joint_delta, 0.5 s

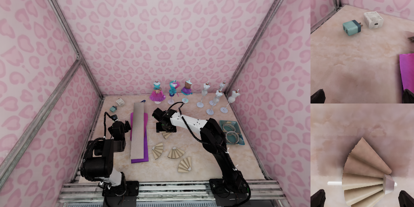R joints 47 130 107 -57 10 47, 347 27 39, 23 -1 -97, -1 -100 0, 89. L joints 2 90 24 38 -13 -11, 385 358 74, 84 26 -47, 34 -94 8, 93. Camera -105 90 878, 64 1 -77, -2 -100 -2

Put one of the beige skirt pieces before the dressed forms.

R491514479527494488501
